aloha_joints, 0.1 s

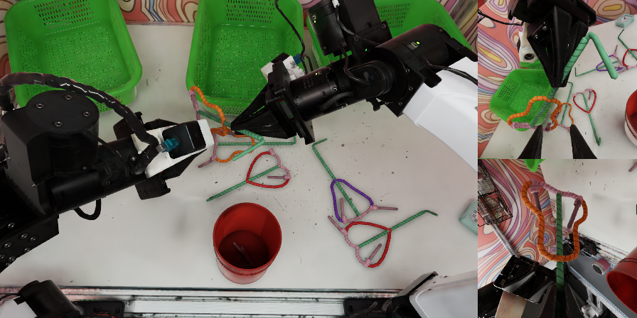R joints 32 90 88 -55 -51 60, 245 -5 282, -10 85 -52, -26 -52 -81, 7. L joints -42 53 51 -23 11 36, 220 63 282, 55 -73 -41, -81 -34 -47, 26. Camera -16 15 690, 45 -3 -89, -1 -100 3
[-0.733, 0.917, 0.897, -0.406, 0.188, 0.631, 0.28, 0.551, 1.568, 1.533, -0.953, -0.894, 1.043, 0.07]

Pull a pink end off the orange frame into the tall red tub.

[-0.567, 0.877, 0.751, -0.287, 0.546, 0.823, 0.29, 0.610, 1.422, 1.404, -0.895, -0.750, 1.141, 0.05]
